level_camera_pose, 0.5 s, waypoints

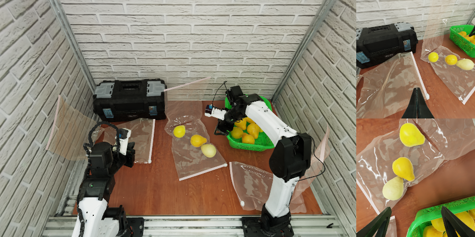R 202 720 538, -35 92 19, 36 -6 93, 82. L -189 655 392, 30 41 86, 94 1 -34, 0. Camera 883, 0 78 63, 100 0 0
R550680384465592519536494593082 L453664348530541586594501466000

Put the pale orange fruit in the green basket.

R533695382463593506510497599082
